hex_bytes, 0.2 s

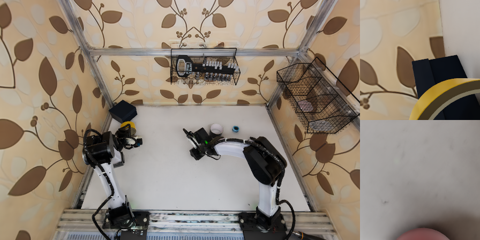R 83 866 484, -29 88 37, 77 -1 63, 48. L -315 809 612, 20 13 97, -16 98 -10, 41. Camera 888, -1 77 64, 100 1 0

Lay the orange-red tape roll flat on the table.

80180680380080C7FCF3080C7F480780780380492C
